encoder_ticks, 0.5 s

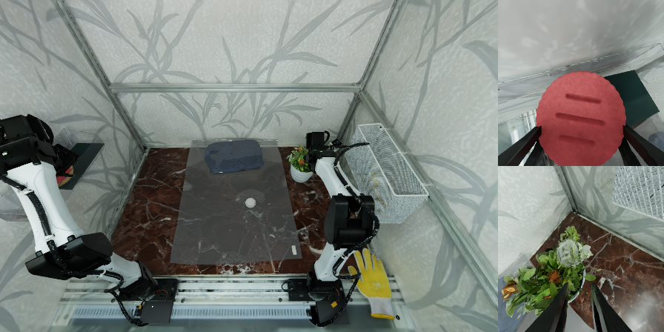R joints 0 101 85 -36 23 47, 462 -371 193, 56 -39 -74, -75 -62 -24, 32. L joints 34 89 119 -80 -19 -31, 260 538 391, 33 59 -74, 92 -37 12, 86. Camera -129 -69 883, 64 1 -77, 0 -100 -1
2050,3199,3015,1640,2310,2584,32,2431,3059,3406,1132,1834,1694,86

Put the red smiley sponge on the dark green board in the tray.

2058,3264,3076,1598,2353,2686,31,2434,3044,3386,1140,1858,1682,79
